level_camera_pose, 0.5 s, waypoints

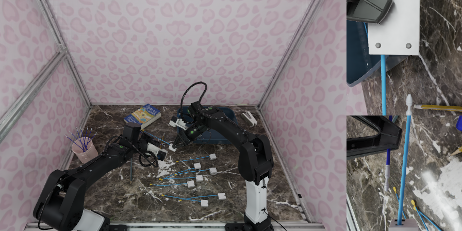R 31 730 461, -71 66 -24, 43 67 60, 16. L -54 743 481, 64 58 51, -27 79 -55, 1. Camera 890, 2 75 66, 100 -3 0
R508682365429566476543567560016 L486686370564558551473579445001

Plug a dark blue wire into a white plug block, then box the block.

R508682365430567476543567560000 L490687370560559554472578444000
